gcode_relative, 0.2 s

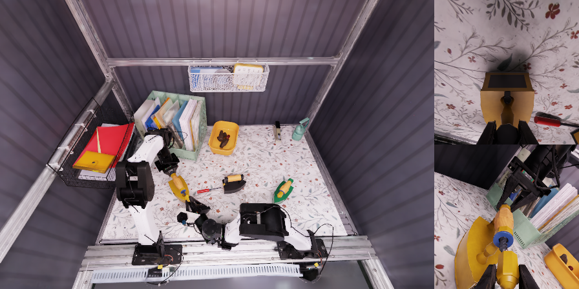R 193 172 103, 85 53 1, 40 -65 64, 19. L 340 271 103, -15 -9 -99, 54 -84 -1, 21. Camera -118 57 883, 63 -2 -78, -4 -100 0

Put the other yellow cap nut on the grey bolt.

T1 G91 G1 X1.1 Y0.9 Z-1.1 A0.0 B0.0 C0.0 S12.0
T2 G91 G1 X0.0 Y0.0 Z0.0 A0.0 B0.0 C0.0 S9.7
